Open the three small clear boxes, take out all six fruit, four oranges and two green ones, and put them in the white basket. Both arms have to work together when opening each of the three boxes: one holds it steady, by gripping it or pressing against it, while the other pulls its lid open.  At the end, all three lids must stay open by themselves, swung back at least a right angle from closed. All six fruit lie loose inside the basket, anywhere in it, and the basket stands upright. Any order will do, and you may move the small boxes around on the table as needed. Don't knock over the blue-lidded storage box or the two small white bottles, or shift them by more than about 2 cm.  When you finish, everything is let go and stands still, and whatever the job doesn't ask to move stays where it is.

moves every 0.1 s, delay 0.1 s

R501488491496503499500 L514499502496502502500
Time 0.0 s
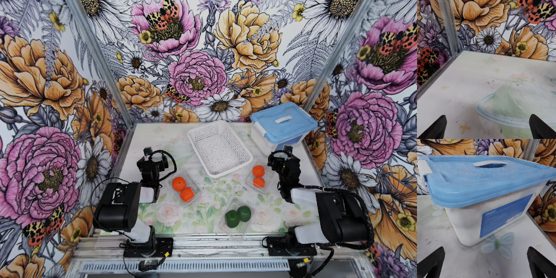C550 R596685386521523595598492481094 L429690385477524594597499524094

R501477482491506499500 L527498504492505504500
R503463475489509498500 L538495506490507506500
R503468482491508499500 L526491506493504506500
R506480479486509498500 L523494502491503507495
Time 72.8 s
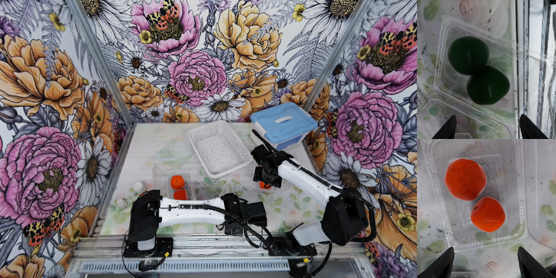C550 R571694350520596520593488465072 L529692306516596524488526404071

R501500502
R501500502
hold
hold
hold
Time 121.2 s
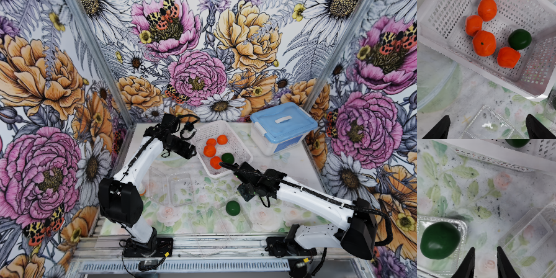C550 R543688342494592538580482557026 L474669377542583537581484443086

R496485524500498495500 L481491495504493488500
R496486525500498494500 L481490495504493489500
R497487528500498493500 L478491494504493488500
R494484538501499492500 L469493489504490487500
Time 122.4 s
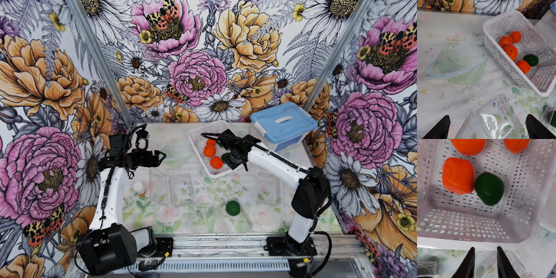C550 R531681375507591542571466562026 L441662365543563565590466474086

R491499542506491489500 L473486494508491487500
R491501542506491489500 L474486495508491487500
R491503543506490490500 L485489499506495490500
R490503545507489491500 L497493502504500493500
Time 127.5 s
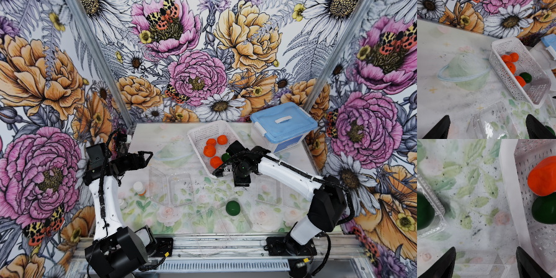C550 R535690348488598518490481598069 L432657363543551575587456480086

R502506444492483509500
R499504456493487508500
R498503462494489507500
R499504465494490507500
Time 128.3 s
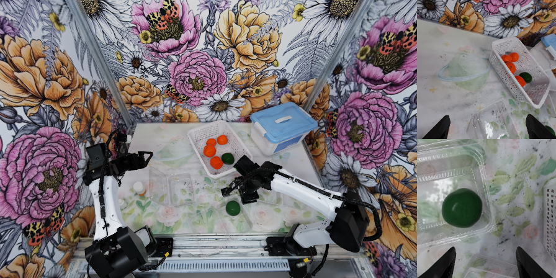C550 R537692332477597509475486596069 L432657363543551575587455480086

R501503473494493504500
R502503473495493504500
R501502473495493504500
R501502474495494504500
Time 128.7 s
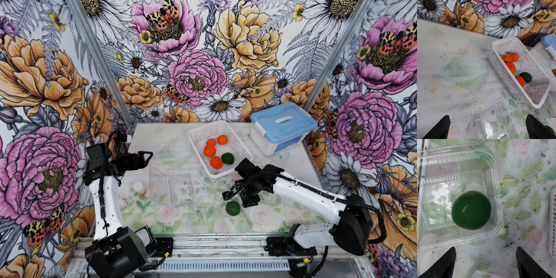C550 R537693328475597507472486595069 L432657363543551575587455480086

R501501478495495503500
R501502481495496503500
R501501482495496502500
R501501483495496502500
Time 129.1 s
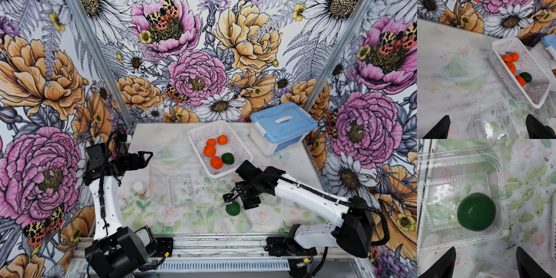C550 R537693327474596506472487595069 L432657363543551575587455480086

R502501483495496502500
R502501483495496502500
R502501485496497502500
R502501489497498501500
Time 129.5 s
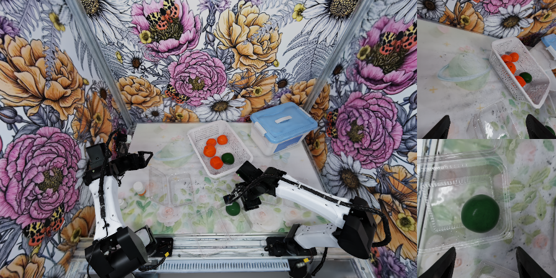C550 R537693325472596503470488595069 L432657363543551575587455480086

R502501493
R502501497
hold
hold
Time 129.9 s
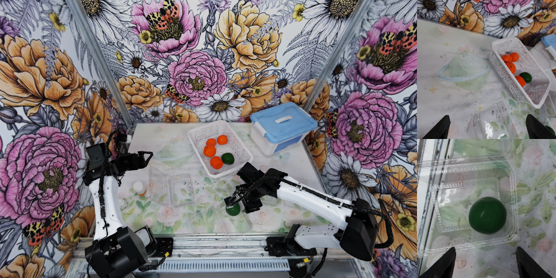C550 R537693323471596501469490594069 L432657363543551575587455480086

hold
hold
R498503499503508500500
R497505496505515500500
R495506496508522501506
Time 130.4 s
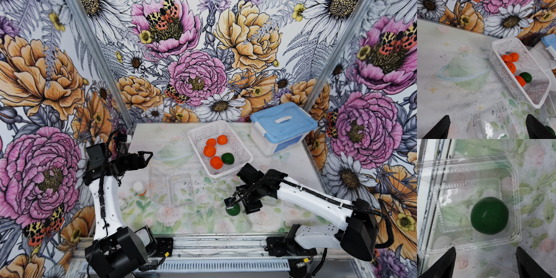C550 R537695320472596501471490595069 L432657363543551575587455480086

R494505502511527502506
R493504507512530503500
R492504509512532503500
R490512516510526503500
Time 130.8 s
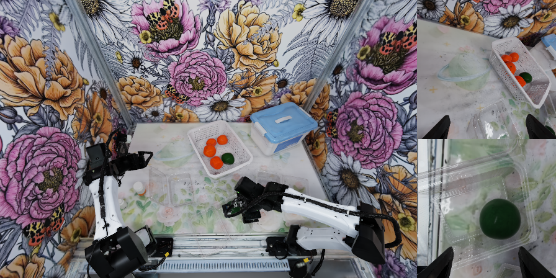C550 R536698316475596514489483598074 L432657363543551575587455480086

R488521521508519503500
R486531525507513503500
R482537525506508503500
R483524522506506504500
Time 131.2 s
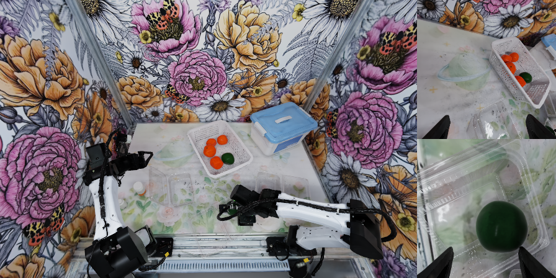C550 R534707318478595520500480598074 L432657363543551575587455480086

R484517520505505505500
R490521513502503502500
R494521510500503501500
R495519508
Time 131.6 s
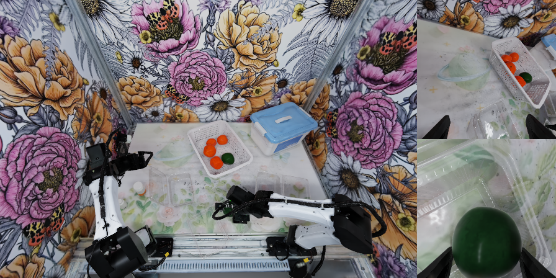C550 R531713322476594523502477597074 L432657363543551575587455480086

R493509510502503502500
R491505511503503503500
R493504510502503502460
R495504510502503502460
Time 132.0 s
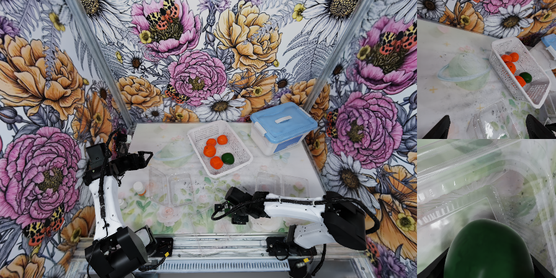C550 R530715322476594523503477597058 L432657363543551575587455480086

R496504509502503502471
R496503509502503502470
R497503508502503501470
R497503508502503501490
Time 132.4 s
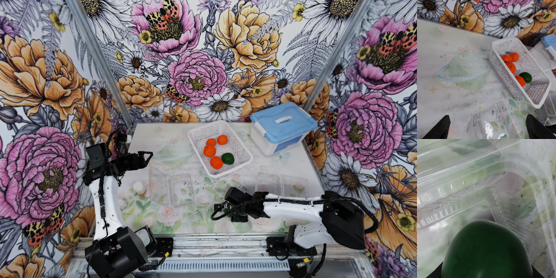C550 R530716323475594523503477597058 L432657363543551575587455480086

R498501508501503501490
R498500507501503501490
R499485507501503500490
R499471506
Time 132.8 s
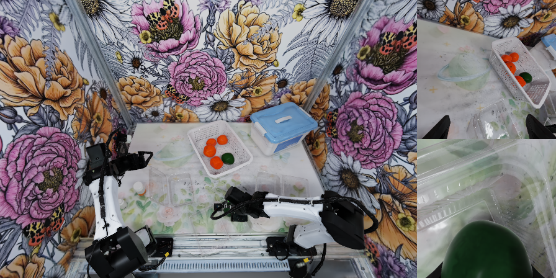C550 R530716323475594523503477597058 L432657363543551575587455480086

R499448506
R498428507502502502490
R500443505502502501490
R506469502
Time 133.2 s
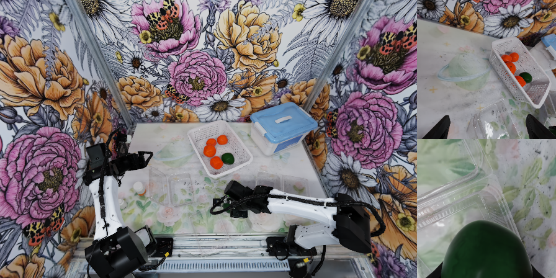C550 R526698325471592525505475597058 L432657363543551575587455480086

R511495499499502495490
R508500500499502496490
R503498503
R501497504
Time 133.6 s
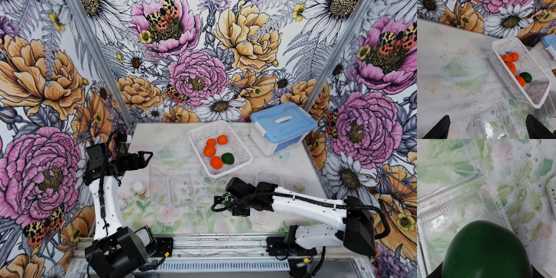C550 R529697323475594523504477597058 L432657363543551575587455480086

R499496505
R499496505
R498496504
R498497504
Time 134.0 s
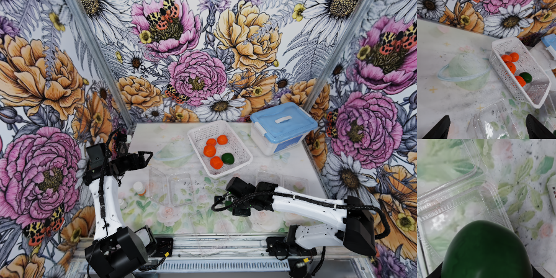C550 R529697324475594523505477597058 L432657363543551575587455480086

R498498503
R499499502
hold
hold
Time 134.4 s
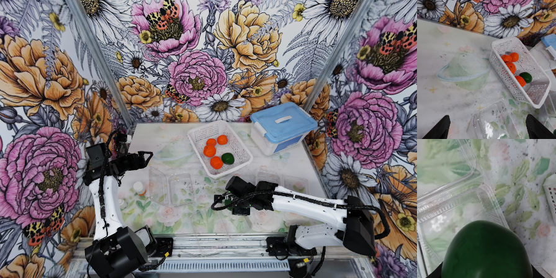C550 R529696324475594524506476597058 L432657363543551575587455480086

hold
R498493514500503499490
R497487527499507498490
R497482537499510497490
R499481537498511496490
R502483533498511495490
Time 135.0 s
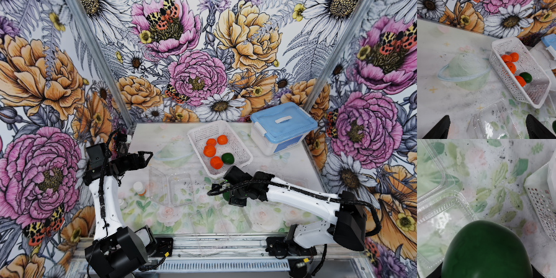C550 R527691336478594527517476596058 L432657363543551575587455480086

R503483532497511494490
R503484531498512494490
R503484532499513494490
R504485531500513494490
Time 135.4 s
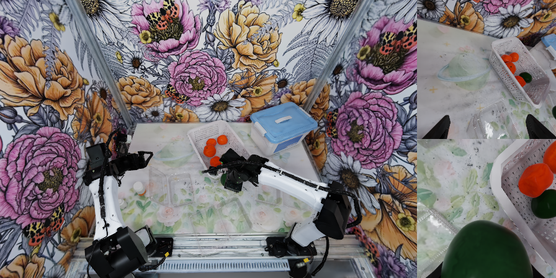C550 R525684349484594530528475593058 L432657363543551575587455480086

R505489534502511494490
R505492536504510494490
R504496537505508493490
R502500539506505494490
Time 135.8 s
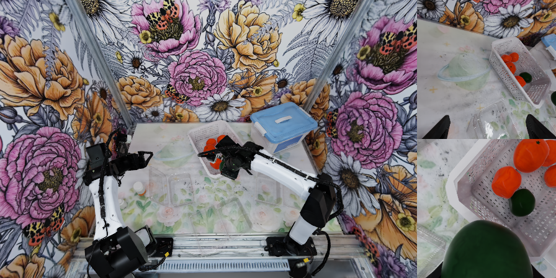C550 R524679362491593536538470588058 L432657363543551575587455480086

R501503541506503494490
R502505542507501495490
R499505545508499495490
R497506546509497496490
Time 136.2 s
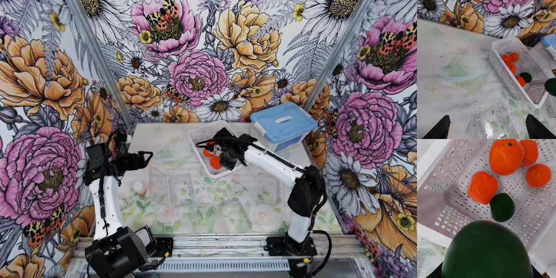C550 R524681375497591541541464584058 L432657363543551575587455480086

R496506548509496496490
R496507548509495496490
R495507549508495496490
R495507548508494496490
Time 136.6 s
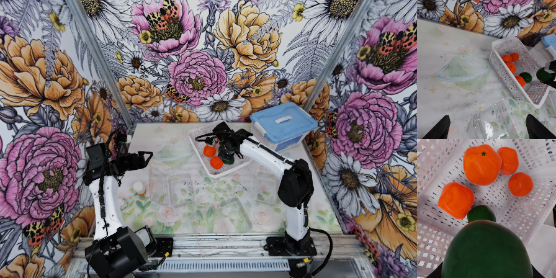C550 R524683389499588547538457582058 L432657363543551575587455480086

R495511547508494496490
R495514545509493496490
R496513534507494496490
R495521527505495497490
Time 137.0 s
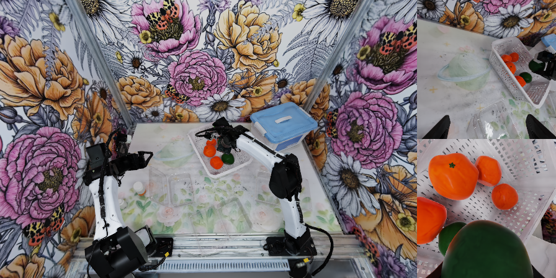C550 R523688402500585553534451580058 L432657363543551575587455480086

R495528523504496499490
R495523517503497500490
R497532511502498499490
R498542505
